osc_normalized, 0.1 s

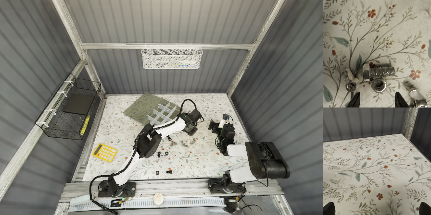R 368 -343 118, 93 -20 -29, -22 -98 -1, 94. L 342 -150 59, 28 -32 -91, -77 -64 -1, 40. Camera -118 68 880, 63 -2 -77, -3 -100 0

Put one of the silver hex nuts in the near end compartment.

[0.000, 0.000, 0.000, 0.000, 0.000, 0.000, -1.00, 0.000, -0.002, 0.005, -0.009, 0.002, 0.000, 0.14]
